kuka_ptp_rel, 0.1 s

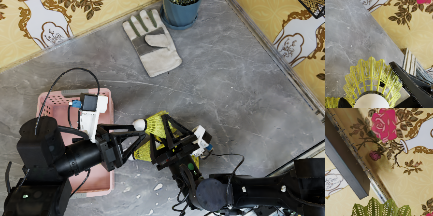R joints 62 97 26 78 63 112, 289 -72 192, 100 -1 8, 7 48 -88, 63. L joints -28 92 63 -7 56 -20, 295 -11 226, 1 -95 -32, -64 -25 73, 48. Camera 159 -3 745, 28 -16 -95, -49 -87 0

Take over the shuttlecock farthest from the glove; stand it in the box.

R: GRIP(57.7)
L: PTP_REL {A1 -0.42, A2 0.35, A3 -0.02, A4 0.77, A5 -0.39, A6 -0.53}
L: GRIP(41.8)
